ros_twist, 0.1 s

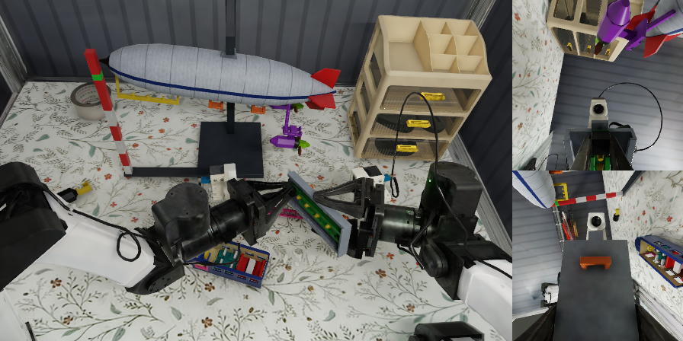R 201 -138 189, 27 95 -14, -17 -9 -98, 66. L 251 -86 177, 50 -87 0, 16 9 98, 15. Camera -122 2 696, 63 -6 -78, -4 -100 5

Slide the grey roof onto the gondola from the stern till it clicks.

right_twist: {linear: {x: 0.000, y: 0.000, z: 0.000}, angular: {x: 0.00, y: 0.00, z: 0.00}}
right_gripper: {position: 0.055}
left_twist: {linear: {x: -0.020, y: -0.011, z: 0.006}, angular: {x: -0.05, y: 0.00, z: 0.05}}
left_gripper: {position: 0.000}
